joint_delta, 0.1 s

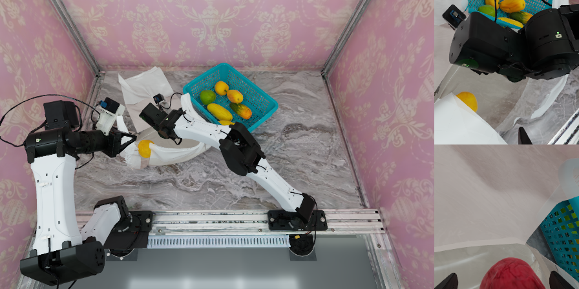R joints 59 146 128 -42 42 20, 400 141 76, 75 -3 -66, 28 -88 37, 79. L joints 14 51 63 -74 42 34, 197 237 263, 51 -56 -65, -57 -79 24, 20. Camera -164 -15 872, 48 -1 -88, -1 -100 1

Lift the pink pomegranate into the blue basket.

R498508507499509495501 L500500500500500500490
